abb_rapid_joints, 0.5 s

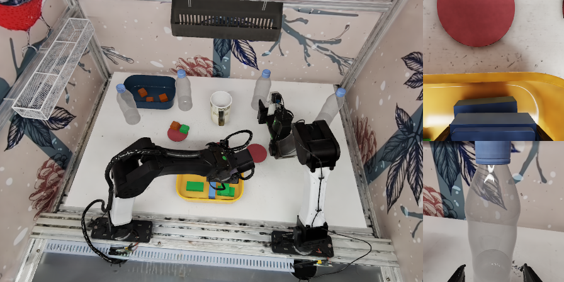R joints 12 125 53 70 0 0, 536 -191 113, 98 21 -6, 21 -98 0, 48. L joints -65 110 75 -42 -19 -63, 221 -29 56, 38 -3 -92, 0 -100 4, 63. Camera -192 -7 946, 53 3 -85, 7 -100 1
T_ROB_R: MoveAbsJ [12.4,125.0,53.0,69.7,-0.4,-0.2], vmax, fine, tool0;
T_ROB_R: g_MoveTo 48.2;
T_ROB_L: MoveAbsJ [-65.0,109.6,74.9,-42.5,-19.3,-62.6], vmax, fine, tool0;
T_ROB_L: g_MoveTo 62.7;

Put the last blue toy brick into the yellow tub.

T_ROB_R: g_MoveTo 49.2;
T_ROB_L: MoveAbsJ [-65.0,110.6,74.7,-42.9,-21.2,-63.4], vmax, fine, tool0;
T_ROB_L: g_MoveTo 21.1;
